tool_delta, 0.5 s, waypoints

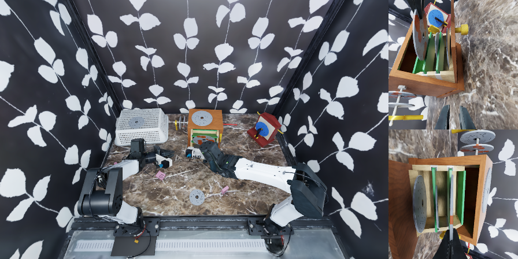R 69 666 456, -16 47 87, 2 -88 48, 3. L -112 730 440, 86 33 40, -4 81 -59, 13. Camera 856, 1 77 64, 100 -1 0

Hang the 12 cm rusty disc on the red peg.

R505498458501499501497 L499501500500501501499
